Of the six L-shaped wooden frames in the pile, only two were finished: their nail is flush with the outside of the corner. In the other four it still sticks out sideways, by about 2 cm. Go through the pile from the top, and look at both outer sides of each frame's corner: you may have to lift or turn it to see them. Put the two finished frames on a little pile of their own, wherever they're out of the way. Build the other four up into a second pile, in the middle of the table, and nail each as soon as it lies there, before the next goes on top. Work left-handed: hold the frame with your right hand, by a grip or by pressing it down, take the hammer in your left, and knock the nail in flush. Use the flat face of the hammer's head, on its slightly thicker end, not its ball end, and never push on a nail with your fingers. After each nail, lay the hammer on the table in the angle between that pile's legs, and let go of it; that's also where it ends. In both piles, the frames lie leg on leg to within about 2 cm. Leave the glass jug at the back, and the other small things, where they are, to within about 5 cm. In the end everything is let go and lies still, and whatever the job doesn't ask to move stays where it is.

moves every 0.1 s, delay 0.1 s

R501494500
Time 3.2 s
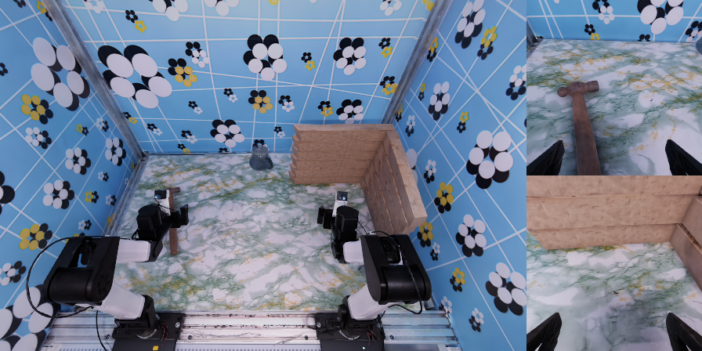C551 R567704377512545589599497488093 L411701378504543590600495498093

R501487501
R502470502499499501493
R504452504500499501493
R506435507499499502489
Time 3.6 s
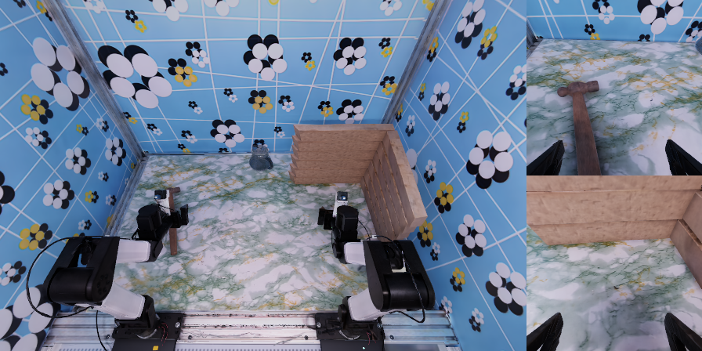C551 R567701376511547587599497489088 L411701378504543590600495498093

R506431505497498502492
R506436500492497502489
R506442496489497502493
R506444493488497502493
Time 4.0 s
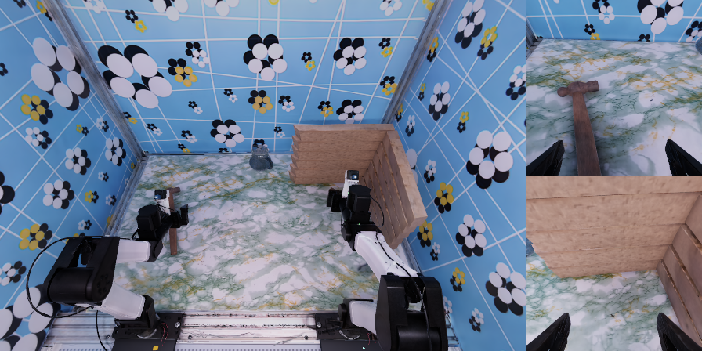C551 R569676380510544589599498489075 L411701378504543590600495498093

R506444492488497502500
R508442490488497502500
R508440489489497502500
R514448490488497501500
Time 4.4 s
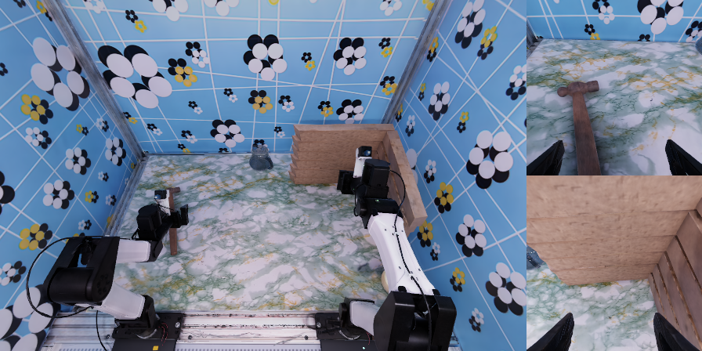C551 R572654381508550586600499491070 L411701378504543590600495498093

R519459491487497501500
R527476491487497502500
R532486492489496502500
R527493492491495502500
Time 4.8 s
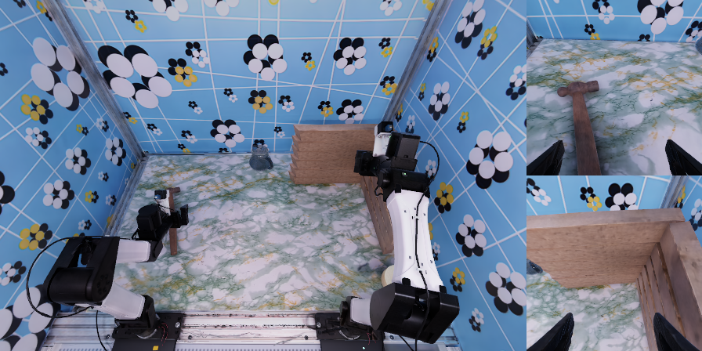C551 R582638381508556583600499491070 L411701378504543590600495498093

R527496495493494501500
R528495497495494501500
R531495499497494500500
R521495499498494500500
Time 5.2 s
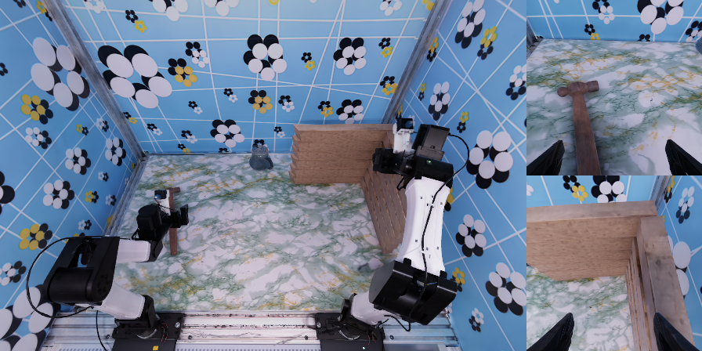C551 R594638380507562578600500492070 L411701378504543590600495498093

R515495499499494500500
R512494499499494500500
R514493499500496500500
R514494500500496500500
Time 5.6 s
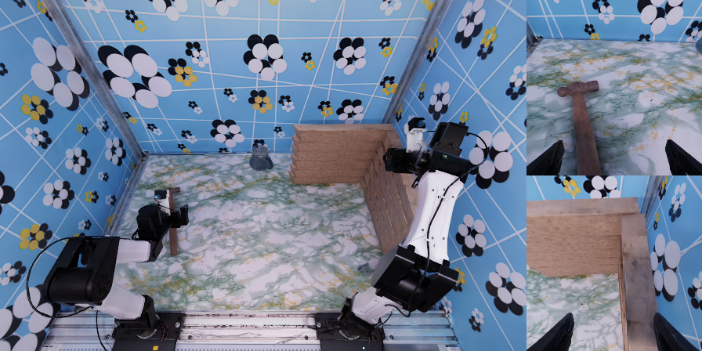C551 R602638380505564576600499494070 L411701378504543590600495498093

R509496499500496500500
R506495500500497500500
R505495499
R505494499
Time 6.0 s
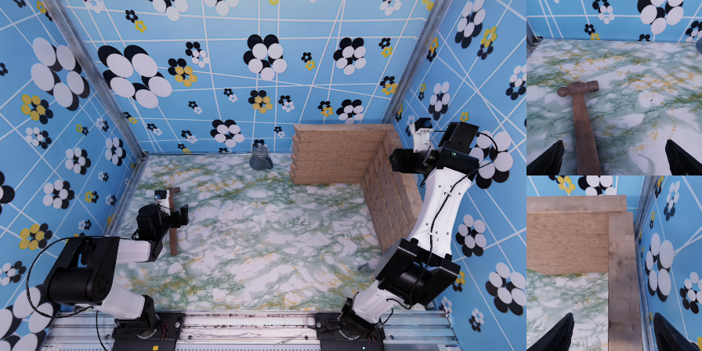C551 R606639380504565576600499496070 L411701378504543590600495498093

R507494499501498500500
R508495499
R505495500
R501494499
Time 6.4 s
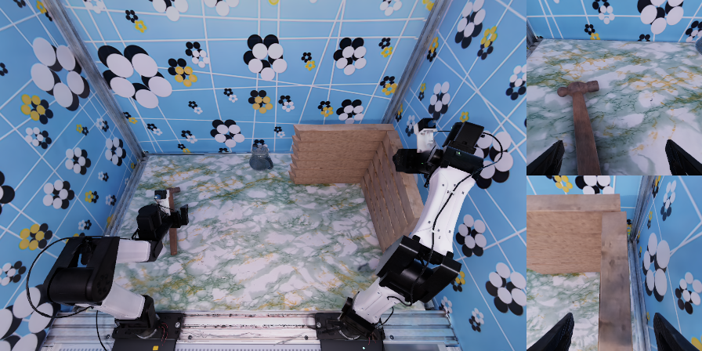C551 R609639380504566575600499496070 L411701378504543590600495498093

R499493500
R498492500
R499493500
R499493500
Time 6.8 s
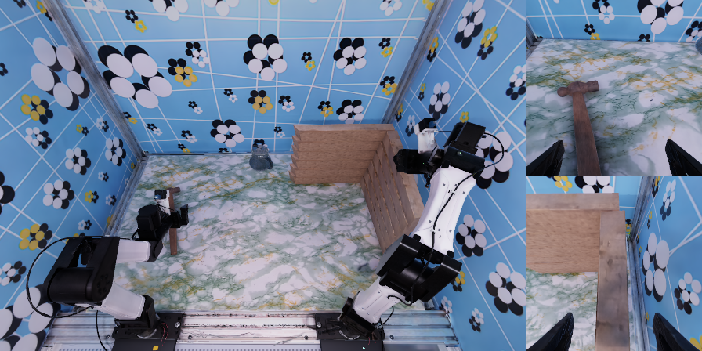C551 R609639380503566575600499497070 L411701378504543590600495498093

R499495499
R499497499
hold
hold
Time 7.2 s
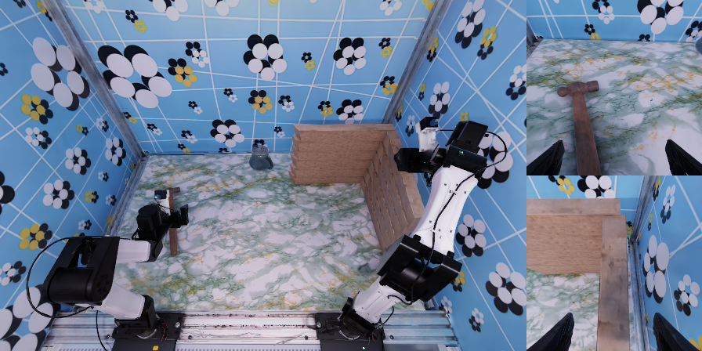C551 R609638380502565576600499498070 L411701378504543590600495498093

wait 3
R501506508
R502512515
R502519524500499499500
R503523528
